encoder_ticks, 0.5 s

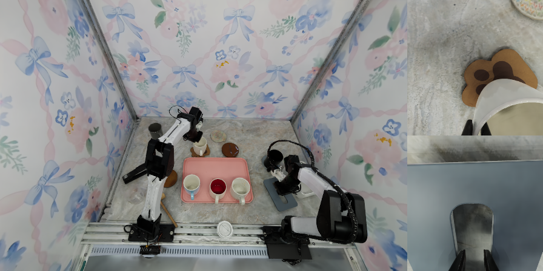R joints -6 77 40 -52 0 -23, 192 -327 40, -1 0 -100, 28 -96 -1, 19. L joints -20 129 116 -62 0 4, 475 132 103, 25 -10 -96, -41 -91 -1, 6. Camera -133 79 902, 63 0 -78, 1 -100 1
1974,2929,2502,1451,2045,1786,19,1822,3510,3373,1347,2050,2094,6

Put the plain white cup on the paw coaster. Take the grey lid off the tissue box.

1977,2967,2451,1541,2049,1804,23,1826,3493,3370,1363,2063,2104,0
